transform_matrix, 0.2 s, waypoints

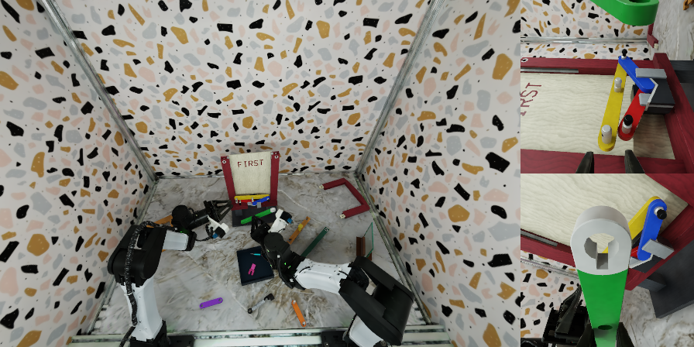R 359 -5 184, 91 39 -15, 5 -46 -89, 16. L 440 104 170, 43 -90 7, 1 -7 -100, 23. Camera -43 -27 865, 68 0 -73, -2 -100 -2
right matrix: 0.418 0.052 0.907 0.359 -0.798 -0.457 0.394 -0.005 0.435 -0.888 -0.150 0.184; gripper: 0.016
left matrix: -0.904 0.005 0.428 0.440 -0.427 -0.072 -0.902 0.104 0.026 -0.997 0.067 0.170; gripper: 0.023

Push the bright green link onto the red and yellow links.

right gripper: 0.002
left matrix: -0.892 0.023 0.451 0.443 -0.451 -0.081 -0.889 0.092 0.016 -0.996 0.082 0.173
